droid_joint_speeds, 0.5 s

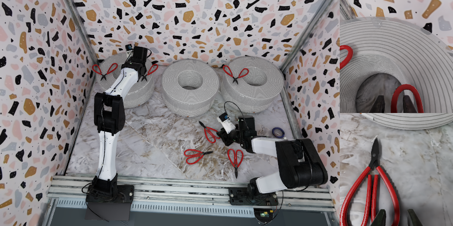R joints 8 86 23 12 -20 -21, 302 -202 27, 54 42 -73, 61 -79 -1, 23. L joints -13 134 119 -30 -29 -25, 612 258 159, 70 35 -62, 43 -90 -2, 21. Camera -147 48 931, 52 1 -85, 2 -100 0

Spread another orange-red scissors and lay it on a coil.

[0.00, 0.13, -0.04, 0.17, 0.00, 0.00, 0.76, 0.00, 0.03, 0.30, -0.27, 0.00, -0.01, 0.77]
